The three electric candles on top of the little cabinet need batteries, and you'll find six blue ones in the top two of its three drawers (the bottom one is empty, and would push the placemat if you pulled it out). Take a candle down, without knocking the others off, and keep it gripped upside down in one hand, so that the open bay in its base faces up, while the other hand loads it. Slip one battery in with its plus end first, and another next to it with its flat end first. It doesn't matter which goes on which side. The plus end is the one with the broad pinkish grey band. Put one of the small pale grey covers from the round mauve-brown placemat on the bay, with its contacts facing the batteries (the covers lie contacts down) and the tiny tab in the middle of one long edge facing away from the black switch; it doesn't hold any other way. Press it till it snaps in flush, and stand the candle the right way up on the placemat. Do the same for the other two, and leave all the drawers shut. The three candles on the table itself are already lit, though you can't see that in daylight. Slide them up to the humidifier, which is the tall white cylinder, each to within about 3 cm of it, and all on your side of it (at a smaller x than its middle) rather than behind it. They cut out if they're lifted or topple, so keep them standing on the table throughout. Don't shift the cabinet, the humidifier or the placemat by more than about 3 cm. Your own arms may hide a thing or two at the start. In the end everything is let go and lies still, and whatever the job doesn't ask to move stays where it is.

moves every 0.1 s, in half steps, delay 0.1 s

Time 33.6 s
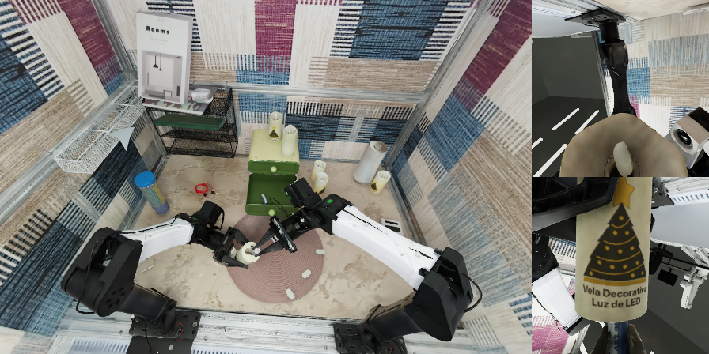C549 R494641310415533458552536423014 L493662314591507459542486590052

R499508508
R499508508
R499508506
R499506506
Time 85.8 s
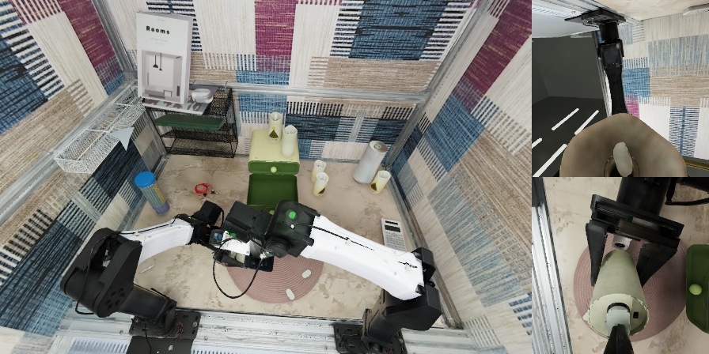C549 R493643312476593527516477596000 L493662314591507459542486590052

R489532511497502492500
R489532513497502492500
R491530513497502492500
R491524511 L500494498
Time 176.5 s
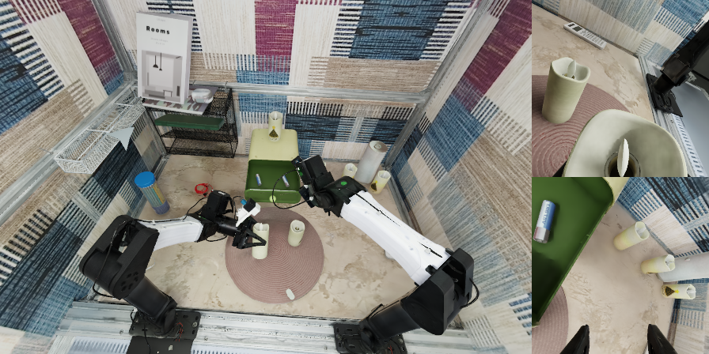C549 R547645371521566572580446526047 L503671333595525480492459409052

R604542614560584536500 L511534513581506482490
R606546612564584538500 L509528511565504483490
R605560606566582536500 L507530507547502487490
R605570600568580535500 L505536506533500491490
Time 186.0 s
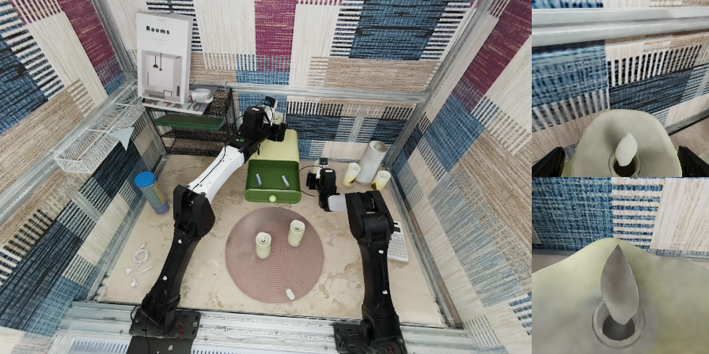C549 R565696429502537593600501498071 L514628436547523585588500452086

hold
R500492504
R500494502
R500496502
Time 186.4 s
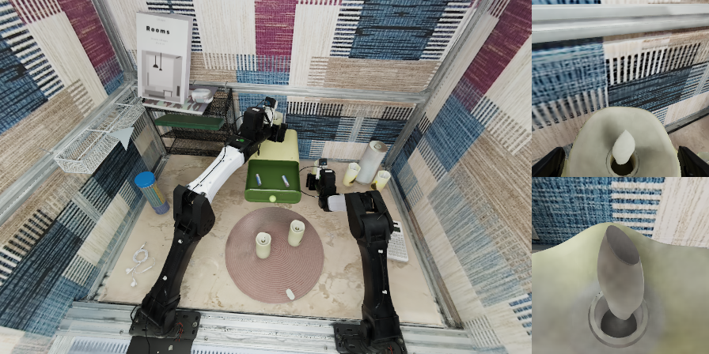C549 R565697429502538593600500498071 L514628436547524585587500451086

hold
hold
R500498500500500500495
R500498500500500500495
R500498500500500500495
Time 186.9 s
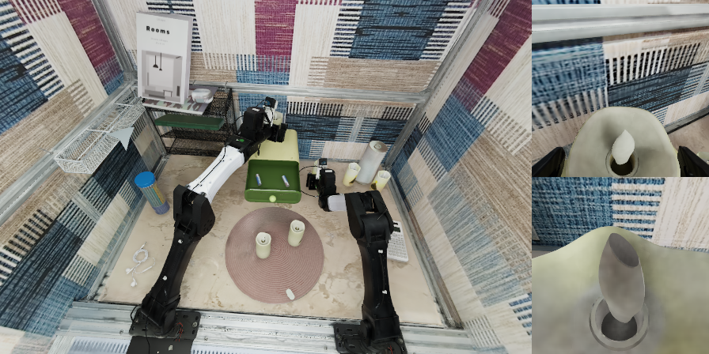C549 R565696429502538593600500498069 L514628436547524585587500451086

R500498500500500500495
R500498500500500500495
R500498500500500500495
R500498500500500500495
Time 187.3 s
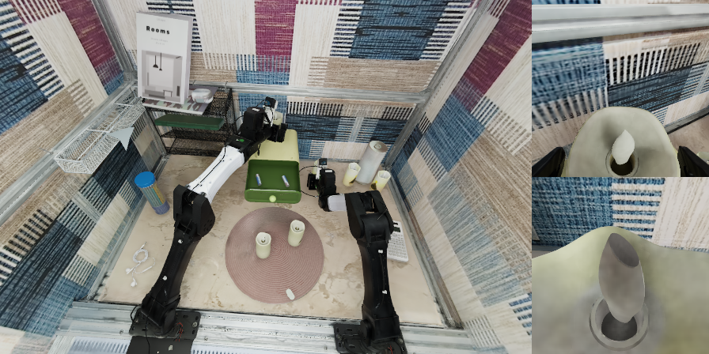C549 R565696429502538593600500498062 L514628436547524585587500451086

R500498500500500500495
R500500500500500500495
R500500500500500500495
R500496502502500502495
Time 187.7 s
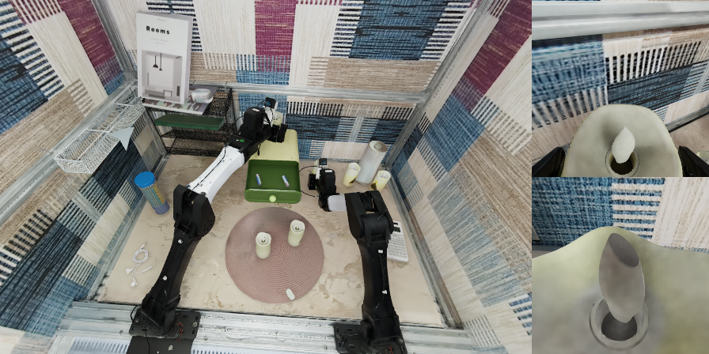C549 R565696429502538593600500498056 L514629436547524585587500451086

R500492502504500502495
R505492491504500502495
R510490481506502501495
R517492464506504501495
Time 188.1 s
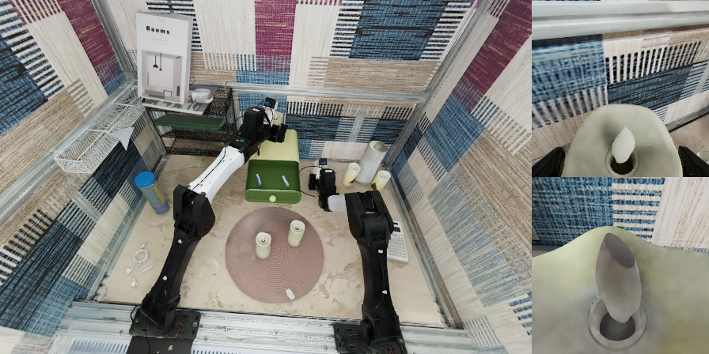C549 R565696429502537593600500498052 L514629436547524585587500451086

R521494450504504502509
R524496441500506500500
R526496441
R526496441498506500500
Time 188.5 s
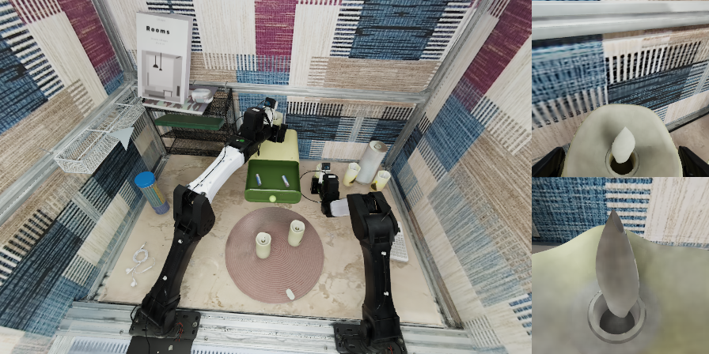C549 R567696423502535594600501497053 L514629436547524585587500451086

R528498441498506500500
R533500444498508500500
R539500448498510500500
R548500455498512500500
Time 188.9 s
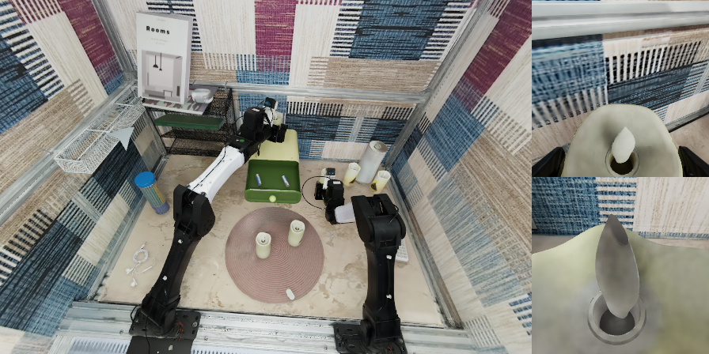C549 R571696415504536593600501495053 L514629436547524585587500451086

R554502458498514500500
R560502462498516500500
R565502463498518500500
R567502463498518500500
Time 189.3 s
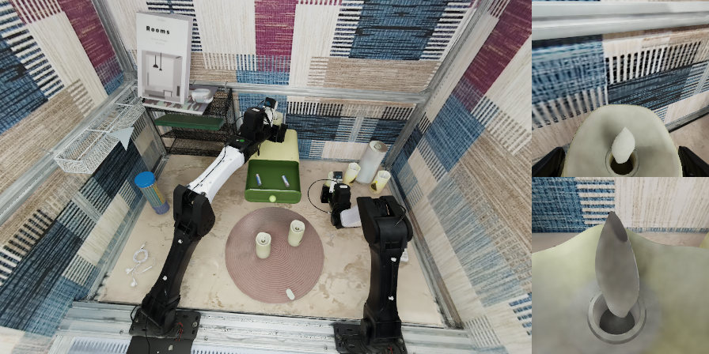C549 R577696411508536593600501491053 L514629436547524585587500451086

R569502463496518500500
R569502463496518500500
R567504463496518500500
R565504465496518500500
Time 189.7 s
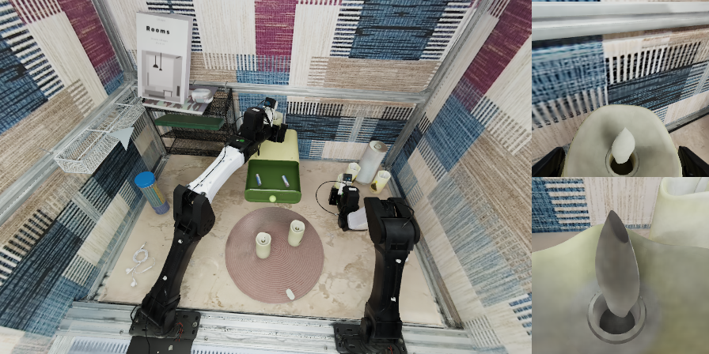C549 R588697408516536592599501483053 L514629436547524585587500451086

R563506468496518500500
R566504473496518500500
R568506475494520501500
R566506479494520503500
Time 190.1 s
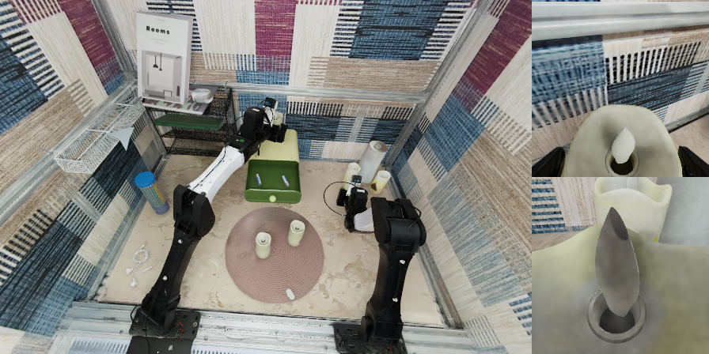C549 R597697406521536591597501477053 L514629436547524585587500451086

R565506483494518503500
R558508492494516503500
R554508499494516503500
R541508508494514503500
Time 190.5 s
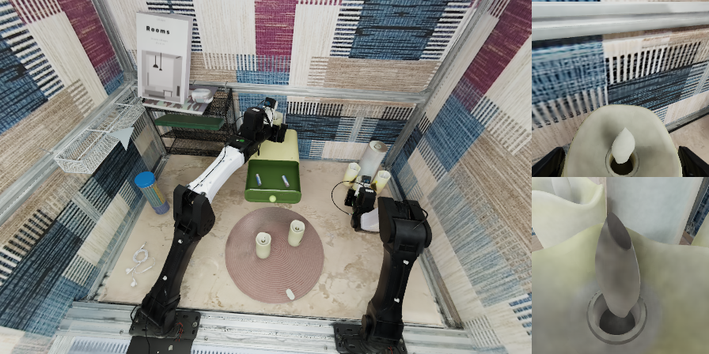C549 R608697405529537588595500469053 L514629436547524585587500451086

R532510515496510502500
R522510522498508502500
R521508526500508502500
R516506522500508502500
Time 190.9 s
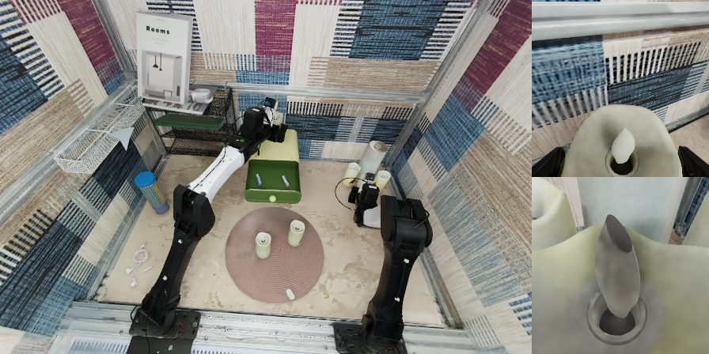C549 R612697408531538587594500466053 L514629436547524585587500451086

R516504515500506502500
R513506505500506502500
R510504499500506502500
R506504499502506502514
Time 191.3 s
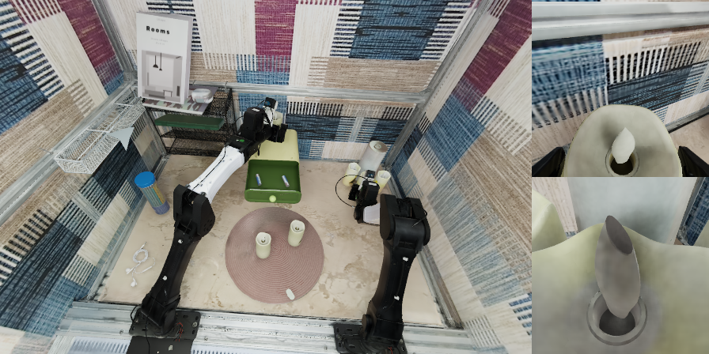C549 R613697411532538587594500465053 L514629436547524585587500451086

R506504497502506502510
R506504497
R504504498
R504504500
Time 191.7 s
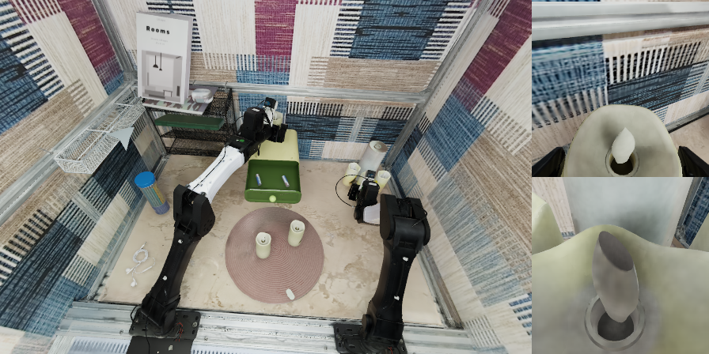C549 R614697411533538587594500465063 L514629436547524585587500451086

hold
hold
R498496502
R498494502
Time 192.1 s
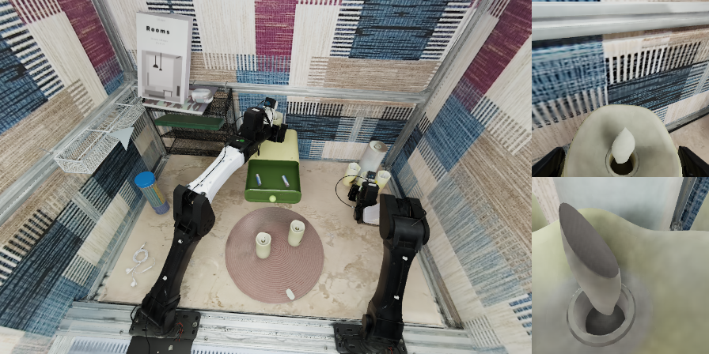C549 R615698410534538586593501462063 L514629436547524585587500451086

R498496502
hold
hold
hold
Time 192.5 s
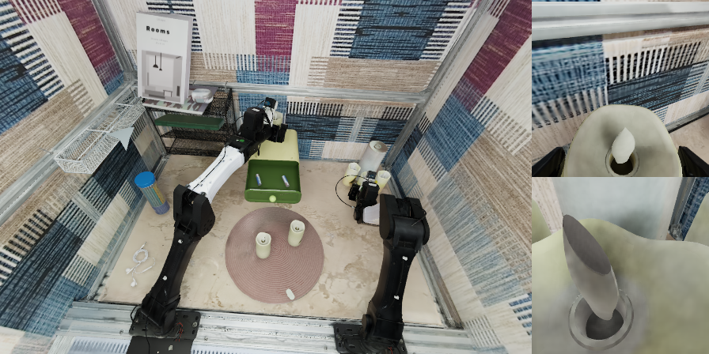C549 R615697411535537586593501462063 L514629436547524585587500451086

R497492486502500498500 L500498500500500502460
R491484475504500498500 L500500500500500502460
R480488444502500498500 L500498500500500500460
R472488420498500500500 L500498500500500500460
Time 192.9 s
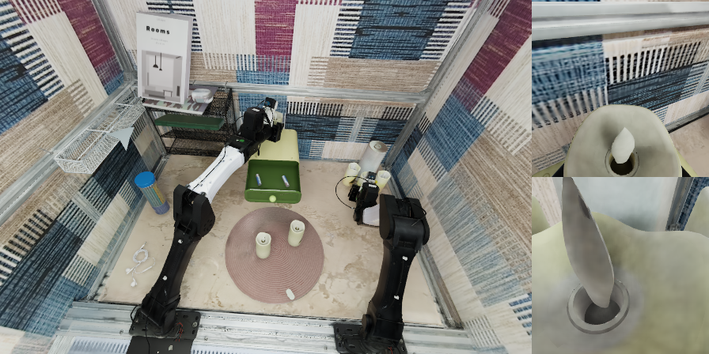C549 R615698410535536586593501462063 L514629436547524585587500451052

R468478419492502501500 L500500500500500502460
R467468433490500501500 L500502498498500502460
R463434453490500501472 L495488492
R462414464486502501472 L491472487500500500490
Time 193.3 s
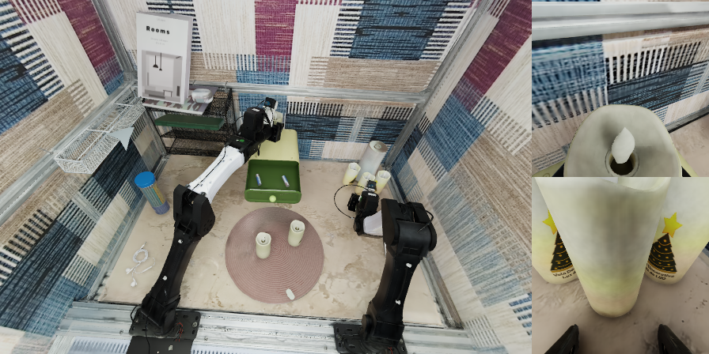C549 R611698397535542584592499461056 L514629436547524585587500451052

R455374472488502501486 L485444475504500498490
R449350477490502499500 L482416462507500493490
R450336481490502499500 L470428419495506492490
R452334481490502499500 L458438382483512490490
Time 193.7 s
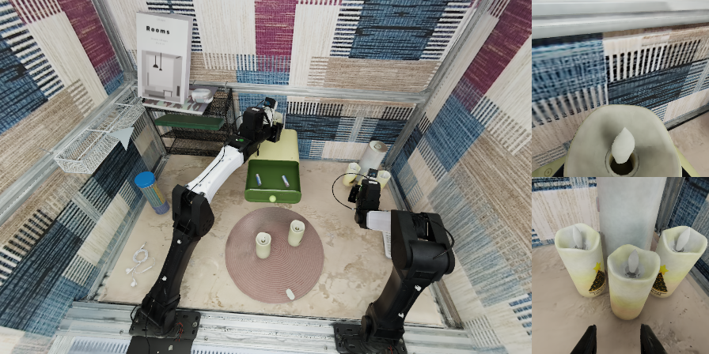C549 R605680395535542584592499461036 L514629435547525584587500451052

R453348475486502501500 L449442348468518479490
R455364470484504502500 L451444334457524470490
R434408464476502502500 L452456320442524462490
R415442458470500505500 L449474310427524457490
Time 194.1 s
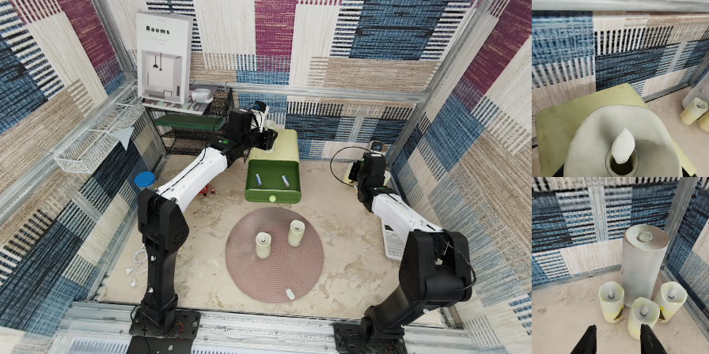C549 R597648398535537586592500462036 L507625415554536576584489446052

R377482452460494506500 L448488304415520454490
R354502448456488506500 L454498300405520453490
R340510448452486505500 L462506299399516452490
R340526450450486503500 L466514298393514450490
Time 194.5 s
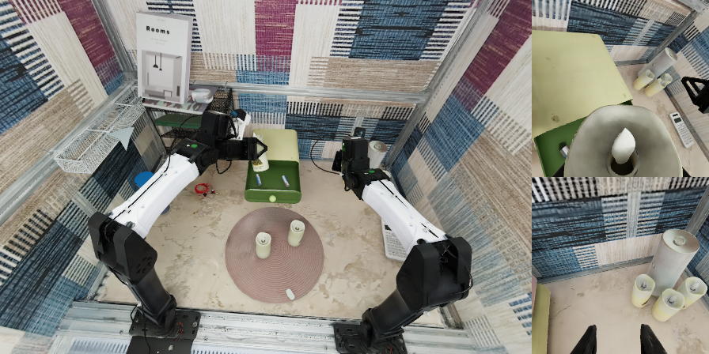C549 R573635395527547584595501469036 L498621384570548553571449452052

R345534453448488501500 L470524306387510453490
R348534451448486499500 L473526316385508453490
R361528460456488500500 L481530329385506455490
R372524465462490502500 L486534337383504457490
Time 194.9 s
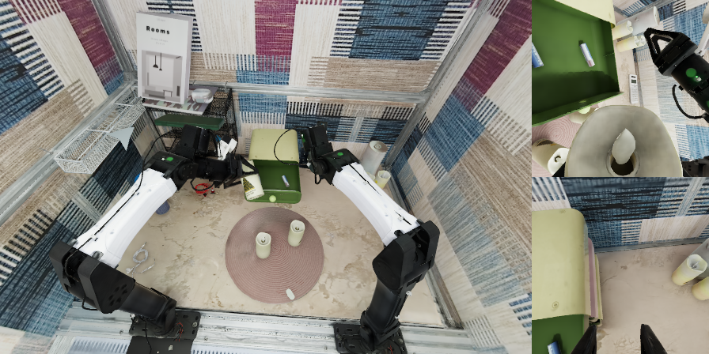C549 R546634394516560579598501479036 L493624361581552528558421480052

R414556462462496498500 L491538350384504461490
R446586461459498494500 L494540362384504463490
R479612456455500488500 L498546378384506467490
R490616461457500488500 L501550387384508469490
